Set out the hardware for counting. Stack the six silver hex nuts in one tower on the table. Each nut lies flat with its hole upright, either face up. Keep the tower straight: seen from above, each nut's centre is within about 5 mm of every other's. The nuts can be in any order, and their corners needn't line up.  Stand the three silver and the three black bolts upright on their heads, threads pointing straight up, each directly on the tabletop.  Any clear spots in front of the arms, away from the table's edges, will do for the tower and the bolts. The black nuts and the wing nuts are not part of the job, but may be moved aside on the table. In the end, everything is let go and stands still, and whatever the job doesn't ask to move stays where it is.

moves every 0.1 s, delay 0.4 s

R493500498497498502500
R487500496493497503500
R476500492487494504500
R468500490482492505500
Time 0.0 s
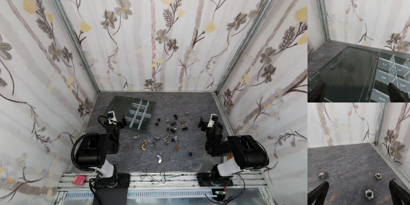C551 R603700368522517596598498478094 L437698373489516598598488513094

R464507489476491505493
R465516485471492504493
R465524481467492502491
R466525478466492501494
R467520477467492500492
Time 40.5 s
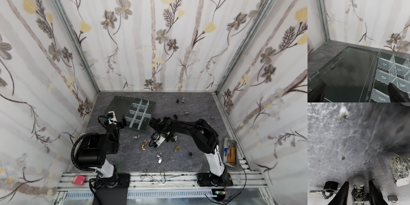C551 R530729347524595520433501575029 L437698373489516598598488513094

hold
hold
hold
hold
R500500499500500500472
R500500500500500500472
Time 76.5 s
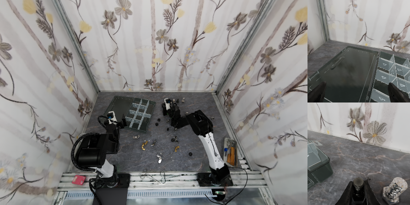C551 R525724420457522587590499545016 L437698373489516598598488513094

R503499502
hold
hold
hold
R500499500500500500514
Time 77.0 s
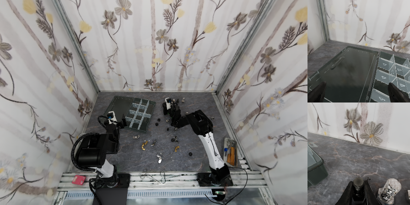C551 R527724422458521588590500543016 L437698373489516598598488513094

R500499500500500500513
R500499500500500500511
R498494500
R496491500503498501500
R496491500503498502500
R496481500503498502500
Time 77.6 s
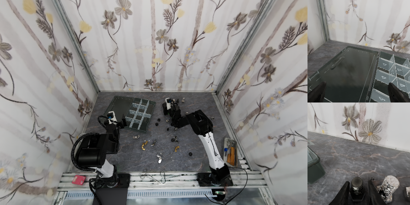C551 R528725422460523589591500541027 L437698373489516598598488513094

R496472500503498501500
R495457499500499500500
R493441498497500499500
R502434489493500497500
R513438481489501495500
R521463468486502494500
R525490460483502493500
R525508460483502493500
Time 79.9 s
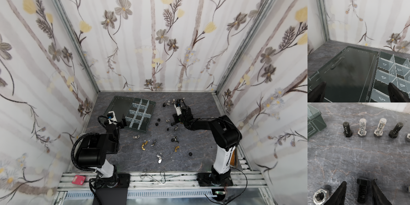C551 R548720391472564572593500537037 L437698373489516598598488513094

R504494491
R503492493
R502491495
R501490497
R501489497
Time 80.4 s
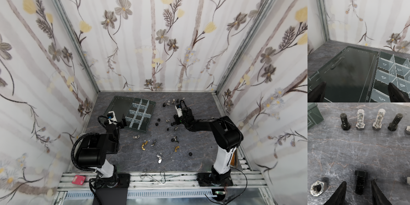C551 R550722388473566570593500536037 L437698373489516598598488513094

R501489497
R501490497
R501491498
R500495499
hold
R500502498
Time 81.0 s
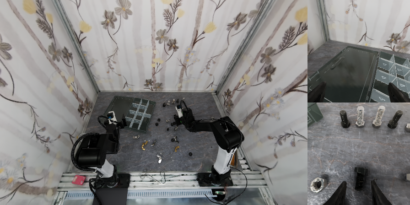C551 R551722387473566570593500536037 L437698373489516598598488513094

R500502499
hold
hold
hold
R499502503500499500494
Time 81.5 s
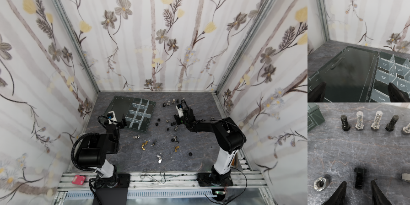C551 R551720387473566571593500536037 L437698373489516598598488513094

R499505507500499500494
R498510507
R497515507
R495517507
R495515507
R495510507
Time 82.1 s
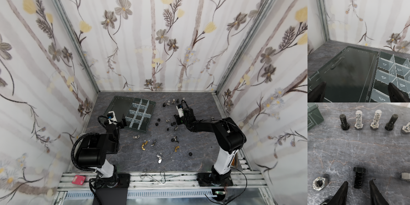C551 R552721387474566570594500535032 L437698373489516598598488513094

R496509506
R496511505
R497513503
R498513502
R498511501
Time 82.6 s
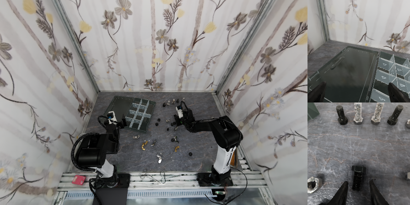C551 R552725387474567570594500535032 L437698373489516598598488513094

R498509501
R498509501
R498509500
R498509500
R499504500
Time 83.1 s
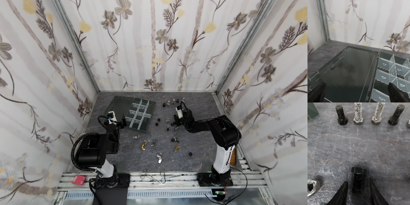C551 R552726388473566571594500535032 L437698373489516598598488513094

hold
hold
hold
hold
hold
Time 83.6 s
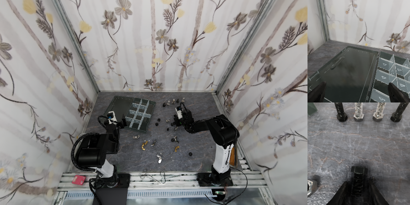C551 R551729388473566570593500536032 L437698373489516598598488513094

R500500500500500500469
R500500500500500500469
R499500500500500500485
R499500500499500500486
R500500500500500500486
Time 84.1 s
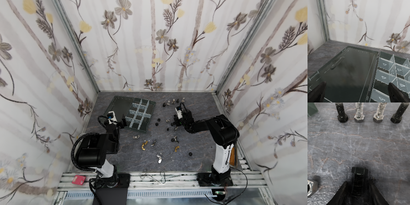C551 R551729388473566570593500536024 L437698373489516598598488513094

R500484496496502499490
R500469492493504497490
R503454487487509496490
R504441485485513495490
R505452483483516495490
R510475475479517494490
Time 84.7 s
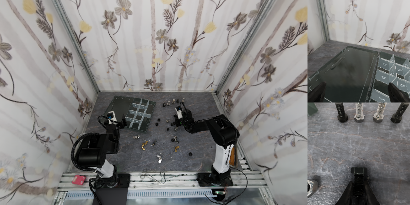C551 R552728387473567569593500536016 L437698373489516598598488513094

R516498468474519493490
R519507464471519492490
R518504467473519493490
R517503470474519494490
R517504468473519495490
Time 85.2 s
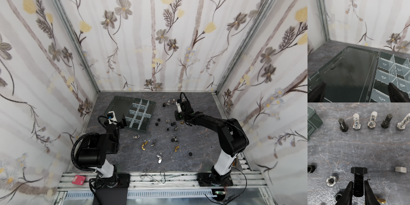C551 R551712385483579559597502525015 L437698373489516598598488513094

R516503467473519496490
R515501466473519498490
R514499465473519499490
R514499465473519500490
R514498465473519501490
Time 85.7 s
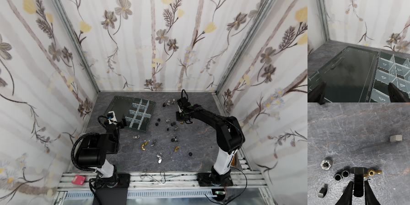C551 R555713376496594535600502505015 L437698373489516598598488513094

R513498464472518502490
R512496464472518503490
R511495464472518505490
R510494462472518505490
R509494462472517506490
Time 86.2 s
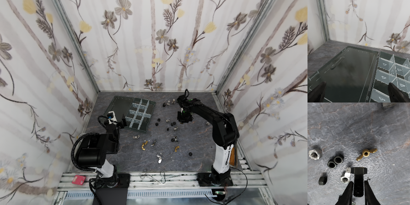C551 R558714368499600508599502484015 L437698373489516598598488513094

R508493462472517507490
R507492463473517509490
R506490463473517510490
R505490463473516511490
R504490461472516511490
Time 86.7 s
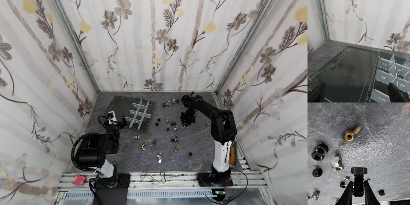C551 R561715360490598482593502464015 L437698373489516598598488513094

R504497459474513510490
R504503458476511508490
R501501465481507506490
R499502473486505503490
R499503480490503502490
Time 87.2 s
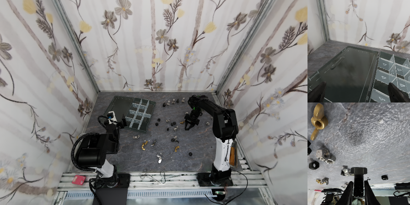C551 R564715354472589464584505446015 L437698373489516598598488513094

R500505481492502501490
R501505483493501501490
R501502485493501500490
R501501487493501500490
R501502487493501500490
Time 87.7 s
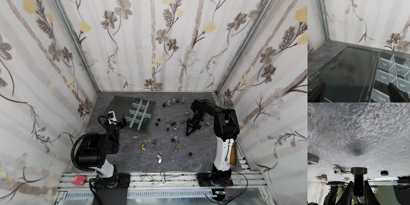C551 R565719346464582456580503440015 L437698373489516598598488513094

R501504486492501500490
R501504485492501500490
R501501486492501500490
R501499486492501500490
R502499487492501500490
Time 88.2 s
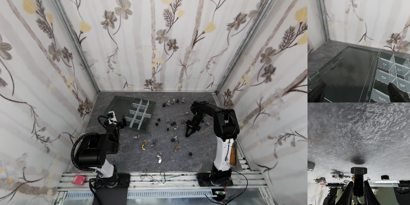C551 R565722346464583457580504440015 L437698373489516598598488513094

R502499487492501499490
R502499486492501499490
R502499486492500499490
R502499487493500499490
R502499488493500499490
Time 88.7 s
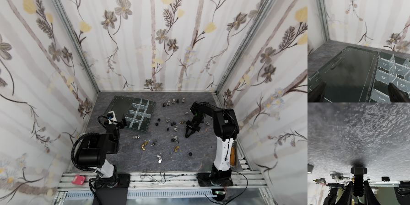C551 R565723346463582456580504440015 L437698373489516598598488513094

R502499491495500499490
R502499494497500499490
R502499497
R502499499
hold
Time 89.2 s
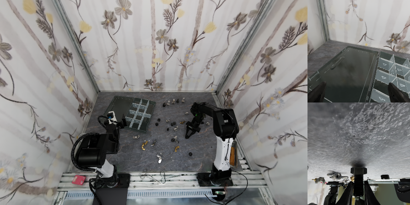C551 R565723343462580453579501439015 L437698373489516598598488513094

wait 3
R500499501500500500514
R500499500500500500513
R500499501501500500512
hold
hold
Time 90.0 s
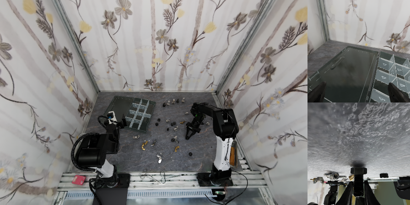C551 R565723342462579451579500439016 L437698373489516598598488513094

hold
R500488501
R500476501
R499466501
R499457504
R510465511507498498500
R521476516509496495500
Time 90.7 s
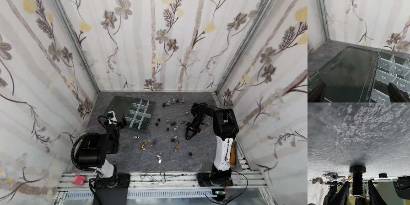C551 R566723342463579450579498439027 L437698373489516598598488513094

R532487521511494492500
R539492525514492491500
R538494526515491491500
R539495527516490491511
R539495530517489490511
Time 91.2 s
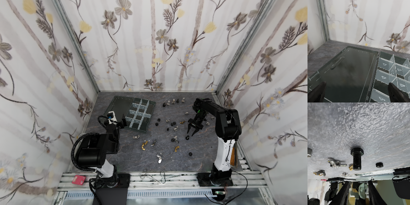C551 R569713345465581453579499439027 L437698373489516598598488513094

R538495532518489491506
R539498535520489491507
R540502537521489491506
R539503538521489491500
R539504539522489491500
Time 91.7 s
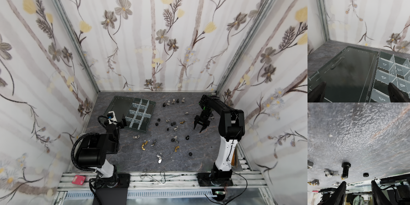C551 R583713352477589461584497445038 L437698373489516598598488513094

R536504538521489492505
R532504536520490493505
R527504532518492493500
R519502525515493495500
R516501523513494495500
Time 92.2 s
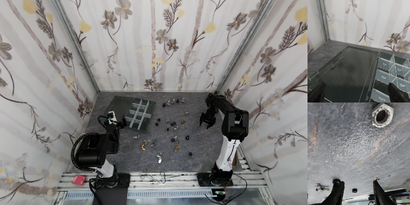C551 R598716360489596475588498453044 L437698373489516598598488513094

R515498522512495496500
R514497522512496496500
R513498520511496496500
R512498519511496496500
R511498518510496497500
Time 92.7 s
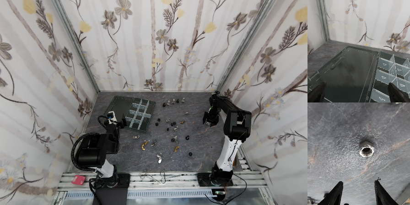C551 R606719366494599485591499459048 L437698373489516598598488513094

R511497518510497497500
R510497518510497497500
R507496516509498497500
R505496514508498497500
R504495513507498497500
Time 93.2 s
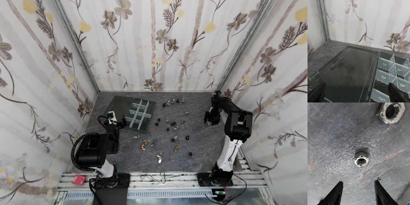C551 R609720369497599490592500462048 L437698373489516598598488513094

R504494513507498498500
R503494512507499498500
R503494512507499498500
R503494511506499498500
R502494508505499498500
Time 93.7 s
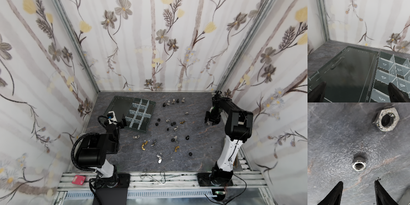C551 R611721370498600493593500463048 L437698373489516598598488513094

R501495505503500499500
R500496503
hold
hold
hold
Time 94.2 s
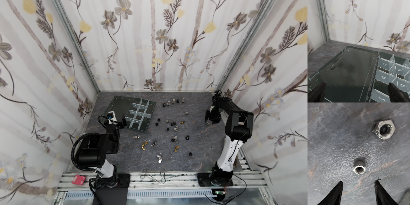C551 R612720373499600498593500464048 L437698373489516598598488513094

R501504501500500500489
R502509501500501500489
R502514502500500500493
R501519501
R501521500
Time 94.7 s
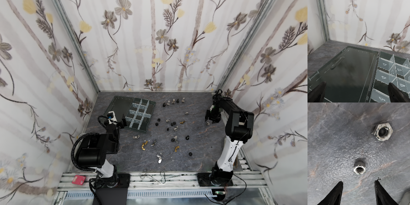C551 R612720373500600499593500464046 L437698373489516598598488513094

R501522499
R501522499497500501500
R501523498497500501500
R500525496496500501500
R500525494496500501500
